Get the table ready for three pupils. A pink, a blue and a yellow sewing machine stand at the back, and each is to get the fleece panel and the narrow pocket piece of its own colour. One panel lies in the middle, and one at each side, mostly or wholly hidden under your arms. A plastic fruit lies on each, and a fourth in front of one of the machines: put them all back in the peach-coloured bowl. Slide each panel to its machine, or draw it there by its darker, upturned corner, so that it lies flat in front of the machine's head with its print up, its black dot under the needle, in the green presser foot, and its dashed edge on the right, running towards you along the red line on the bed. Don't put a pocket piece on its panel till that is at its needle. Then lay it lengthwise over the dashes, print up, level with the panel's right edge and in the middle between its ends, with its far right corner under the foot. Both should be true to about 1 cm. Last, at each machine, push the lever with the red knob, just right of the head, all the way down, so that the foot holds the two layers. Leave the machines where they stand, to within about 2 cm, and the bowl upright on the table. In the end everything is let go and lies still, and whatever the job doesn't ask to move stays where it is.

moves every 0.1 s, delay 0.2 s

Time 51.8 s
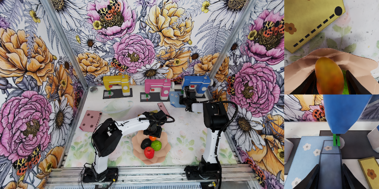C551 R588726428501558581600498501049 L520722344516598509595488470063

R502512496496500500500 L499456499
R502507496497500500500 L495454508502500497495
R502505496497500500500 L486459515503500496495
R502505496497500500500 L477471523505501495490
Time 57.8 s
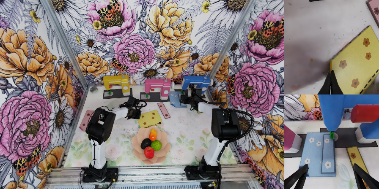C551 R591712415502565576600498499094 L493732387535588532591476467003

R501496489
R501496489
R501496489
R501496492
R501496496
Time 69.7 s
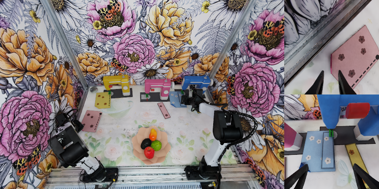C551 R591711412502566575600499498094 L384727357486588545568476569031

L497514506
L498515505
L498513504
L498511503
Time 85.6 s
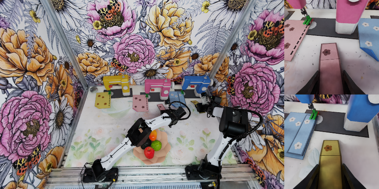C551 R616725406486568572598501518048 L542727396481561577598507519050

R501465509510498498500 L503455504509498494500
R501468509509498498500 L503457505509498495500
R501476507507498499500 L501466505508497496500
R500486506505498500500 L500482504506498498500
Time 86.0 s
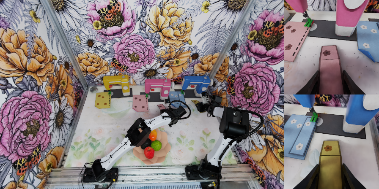C551 R616720406487565575598499518048 L543720397483559579598504519050

R500493505503499500500 L500496502503499500500
R499495504 L501501501
R500496504 L501502500
R500497503 L501503499
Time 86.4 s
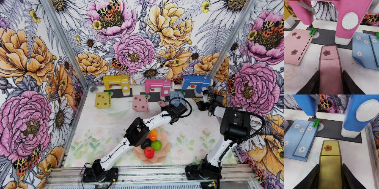C551 R617718407486563576598499519048 L542715398482555581598500521050

R500498502 L501503499
L501503499
L501503499
L501503499
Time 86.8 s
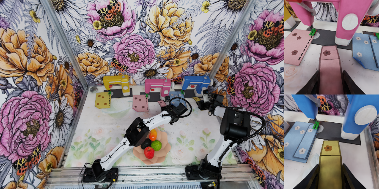C551 R617717408486562577598498519048 L542715398482555582598500521050

L501503499
L501503499
L501503500
L500503500
L500503500
L491500500499502500500
L481497501500504500500
L469495501499506500500
L468482505501508496500
L467475512503508493500
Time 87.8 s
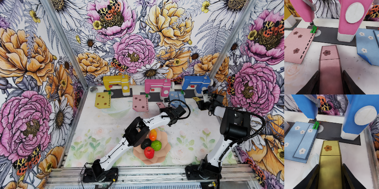C551 R617717408486562577598498519048 L537720395481557580598508518050

L468477513503509492500
L470484512503510493500
L471491510502512494500
L471493510502512494500
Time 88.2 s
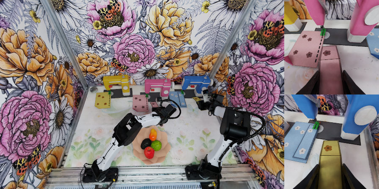C551 R617717408486562577598498519048 L523716396486557581599506512050

L471491511503513494500
L476494516504512493500
L480499519504511493500
L492507523504509494500
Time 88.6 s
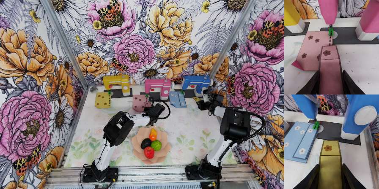C551 R617717408486562577598498519049 L510718398493558581600506504050

L500514524503508495500
L507516522503506495500
L507524519501505496500
L506518514500504497500
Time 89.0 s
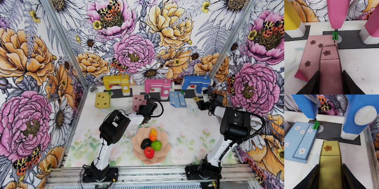C551 R617717408486562577598498519049 L506720404499556583600504499050

L506506511502503496500
L507498510503502495500
L507497509503502495500
L506499508502502496500
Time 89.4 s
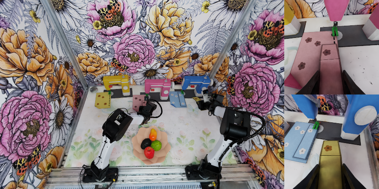C551 R617717408486562577598498519049 L506725405500557582600504497050

L505500507501502496500
L504503513501501497500
L501505517
L500506521
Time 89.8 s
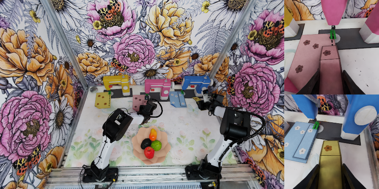C551 R617717408486562577598498519049 L508724407503555583600501496050

L499505519
L499503513
L500504510
L500505508
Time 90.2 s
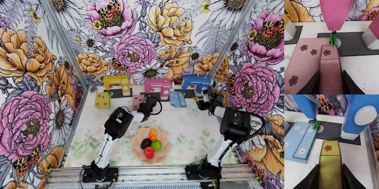C551 R617717408486562577598498519049 L508725414503554584600500497050

L500506508
L498508507497501502500
L497510505497501502500
L497513503497500502500
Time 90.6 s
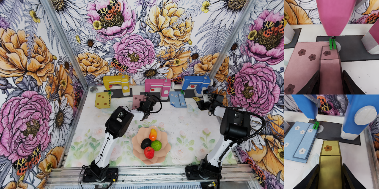C551 R617717408487562577598498519049 L508725417503553585600499496050

L498514501497500502500
L499512500
L499508499
L498505499
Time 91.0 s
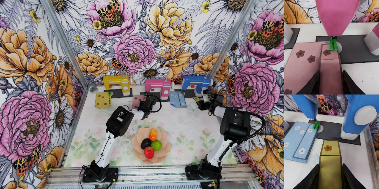C551 R617717408487562577598498519049 L508728419503554584600500496050

L498504499
L498504499
L498504499
L498504499
L499504498
L499503499
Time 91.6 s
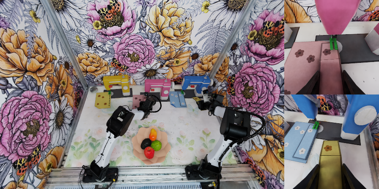C551 R617717408487562577598498519049 L508728419503555584600500496050

L500502499
hold
hold
hold
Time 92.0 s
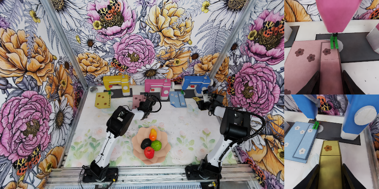C551 R617717408487562577598498519049 L508729419503556583600501496050

hold
L500495500
L500491500
L500490500
L501490500
L501490501
L501489501
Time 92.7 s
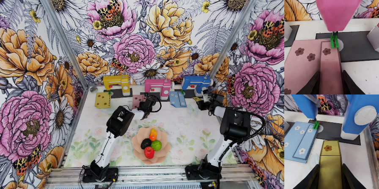C551 R617717408487562577598498519049 L507729418502557582600502496050

L498489502
L495490502
L496490502
L496490501
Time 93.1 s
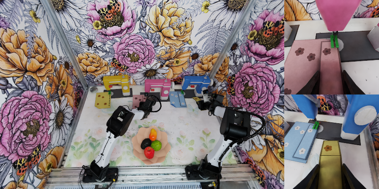C551 R617717408487562577598498519049 L507729418502557582600502496049

L498492500
L500494500
L500496499
L499498500
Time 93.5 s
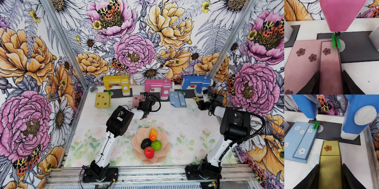C551 R617717408487562577598498519049 L507729419502557582600502496049

L500498499
L500498499
hold
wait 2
L499500498
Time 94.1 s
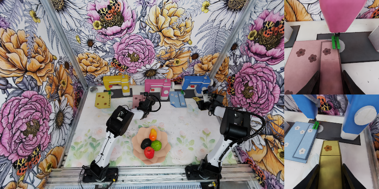C551 R617717408487562577598498519049 L507729419502556583600502496049

L499500498
hold
L500497500
L500497500
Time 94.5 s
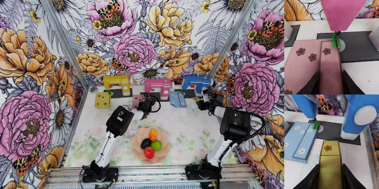C551 R617717408487562577598498519049 L506730419502556583600501496049

L500497500
L500497500
L500497501
L500497501
R492500499500499500500 L500497501501500499516
R484499498 L500498501501500499516
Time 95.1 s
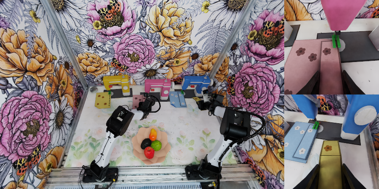C551 R617717408487562577598498519049 L506730419502556583600501496049

R473498497500498500500 L500498501501499500511
R463493498
R459487500503498500500 L500489500
R460484501505499500500 L500479498
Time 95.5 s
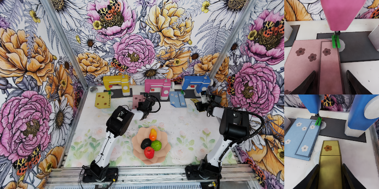C551 R610720406484565574598499521049 L506730419503556583600501496065

R462485502505499500500 L499468495
R463487502505500500500 L499459492
R462487502504500500500 L494460486499499500519
R462486502504500500500 L489468481497498501519
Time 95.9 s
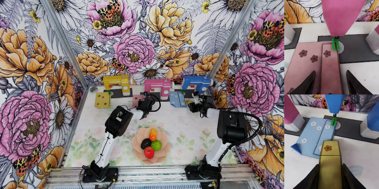C551 R596720404481565573597500525049 L506722418503554584600500496065

R462485502505500500500 L480481476494498502520
R463486502505501500500 L474491474493497502511
R463486502505501500500 L469498473492497502506
R463486502505501501500 L468500474492496501500
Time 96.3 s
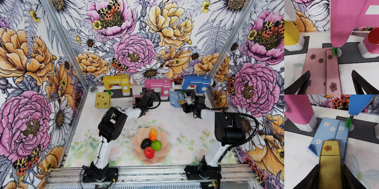C551 R582719402479566572596499528049 L503710413504554584600499496093

R463486502505501501500 L466500476492496500500
R463486502505501501500 L466500477492496499500
R462486502505501501500 L467501476492497499500
R462486502505501501500 L468502477492497499500
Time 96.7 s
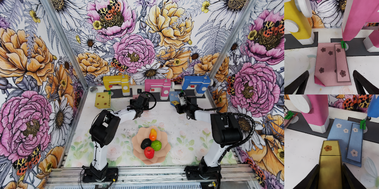C551 R569719401477566571595499531049 L492707406500559581600500500093

R462485504505501501500 L472504478492498500500
R462484507505501502500 L475505480493498500500
R461484510505501502500 L484507485494499500500
R460486512505501502500 L492509489495499500500
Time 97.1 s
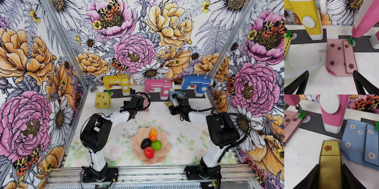C551 R556719398475566571594499534049 L482705400499562579600499503093

R460492511503501501500 L498509494495500500500
R460498510 L499510495496500501500
R461497511502502501500 L499509495496500501500
R461496512502501501500 L499508496496499501500
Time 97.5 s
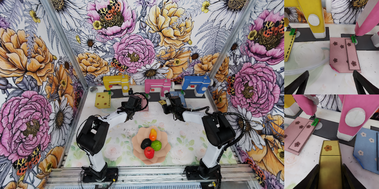C551 R542716399473563572593498537049 L481705399499563578600499503093

R461498512 L499507496497499500500
R461501512502501501500 L500506497
R468513510 L500504499
R475524509 L501503499
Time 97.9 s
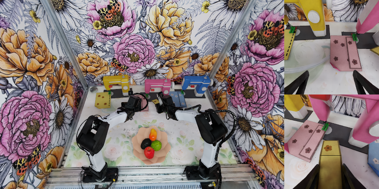C551 R529716402471562573592499539049 L480706398498564576600499503093

R486531509 L501503499
R491531510503502501500 L501503500
R493521511505502502500 L500502500
R494516510506502503500 L499502500
